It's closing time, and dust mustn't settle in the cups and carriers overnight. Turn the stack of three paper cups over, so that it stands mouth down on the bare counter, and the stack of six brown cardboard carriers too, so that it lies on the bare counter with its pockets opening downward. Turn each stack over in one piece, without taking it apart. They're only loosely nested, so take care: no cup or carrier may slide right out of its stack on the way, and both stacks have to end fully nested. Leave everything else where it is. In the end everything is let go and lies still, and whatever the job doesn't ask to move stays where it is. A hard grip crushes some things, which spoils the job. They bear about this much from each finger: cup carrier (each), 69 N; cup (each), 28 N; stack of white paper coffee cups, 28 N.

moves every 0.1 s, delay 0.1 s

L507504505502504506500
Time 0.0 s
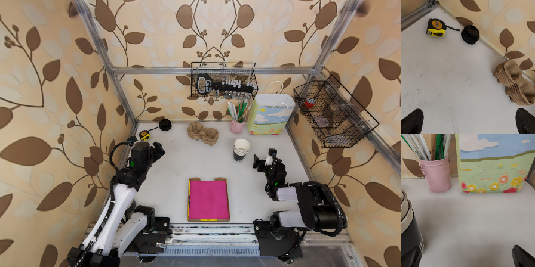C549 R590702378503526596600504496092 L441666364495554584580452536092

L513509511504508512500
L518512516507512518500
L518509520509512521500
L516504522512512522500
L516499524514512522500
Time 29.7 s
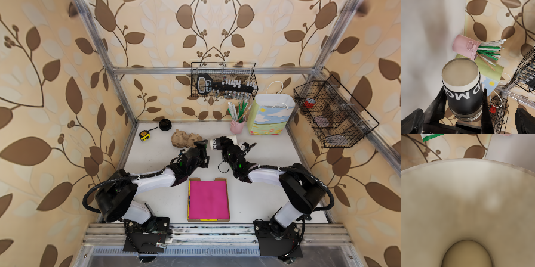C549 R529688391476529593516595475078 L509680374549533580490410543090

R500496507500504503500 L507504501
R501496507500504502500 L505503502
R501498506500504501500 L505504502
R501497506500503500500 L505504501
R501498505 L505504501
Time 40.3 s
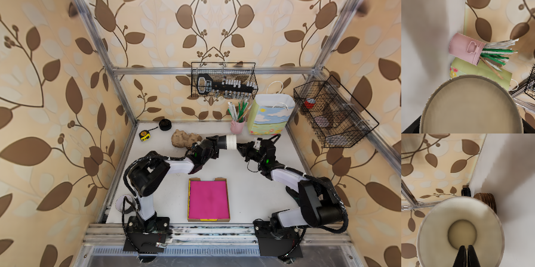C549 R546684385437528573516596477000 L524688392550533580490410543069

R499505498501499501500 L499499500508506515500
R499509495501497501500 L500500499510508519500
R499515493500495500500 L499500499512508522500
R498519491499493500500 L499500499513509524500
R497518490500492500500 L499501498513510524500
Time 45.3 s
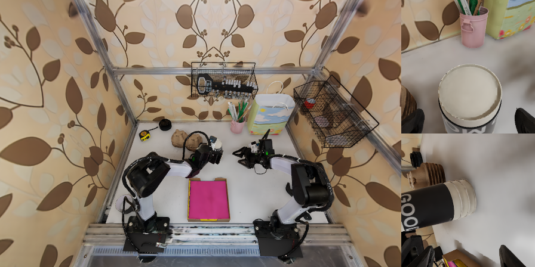C549 R549707377428556541549583473065 L520694388549538578585500447090

R516468482497498501510 L475465463
R516467482497498501500 L473472463496498503500
R510479484497498502500 L479488473495498504500
R504490486497498502500 L484503484495497504500
R499499487496498502500 L489517492494497505500
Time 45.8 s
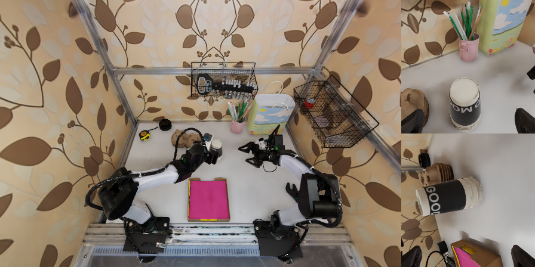C549 R557695374428556541549583473091 L513672376552531580584499445090

R499499490497498502500 L492519494494497505500
R499498493 L494515495496498503500
R499497494 L495512496497498502500
R500497496 L495509497498499501500
R501497497 L497504498
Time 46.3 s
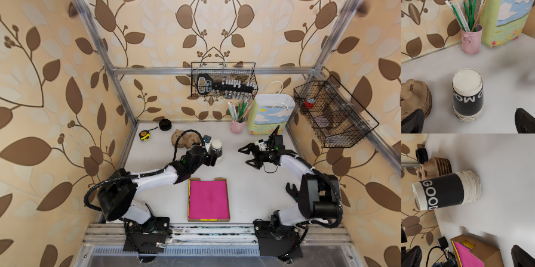C549 R556695371427557538549582471091 L512676374549536579585500447090

R501498498
L499497500
L500496500
L500496500
L500496500
L500497500
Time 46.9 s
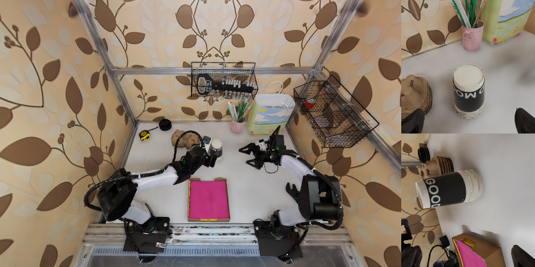C549 R556694371426556538548583472091 L511677374549537579585500447090

L500497500
hold
hold
hold
hold
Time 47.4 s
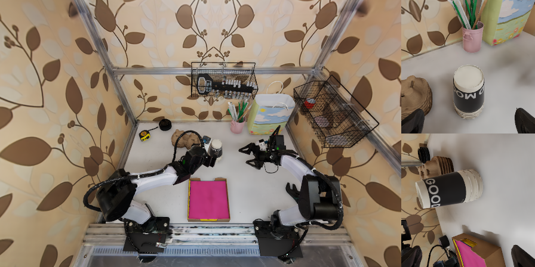C549 R556694371426556538548583472091 L511677374549537579585500447090

hold
hold
hold
hold
hold
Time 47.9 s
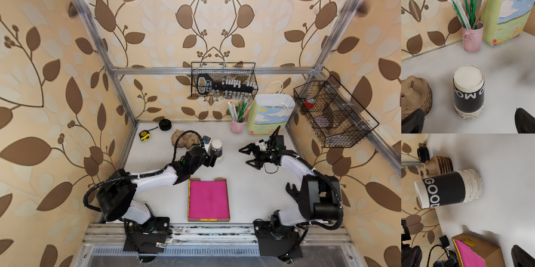C549 R556695371426556537548583471091 L511677374549537579585500447090

hold
hold
hold
hold
hold
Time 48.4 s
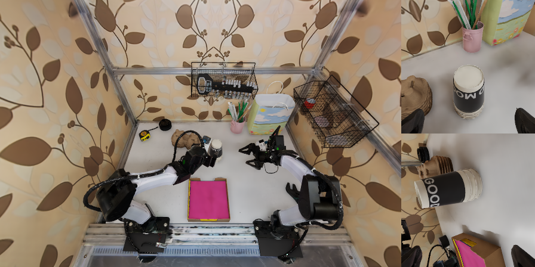C549 R556695371426556537548583471091 L511677374549537579585500447090

done
